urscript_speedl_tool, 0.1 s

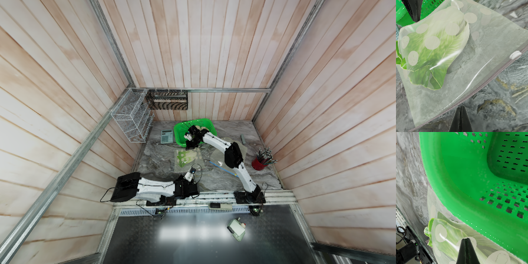R -90 798 471, -60 80 -10, 71 58 40, 0. L -80 823 278, 5 58 81, 84 42 -35, 0. Camera 886, 0 77 63, 100 0 0

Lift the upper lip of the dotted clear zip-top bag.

speedl(in_tool([0.000, 0.000, 0.000, 0.00, 0.00, 0.00]), a=5) # right
rq_move(255) # right
speedl(in_tool([0.000, 0.000, 0.000, 0.00, 0.00, 0.00]), a=5) # left
rq_move(255) # left
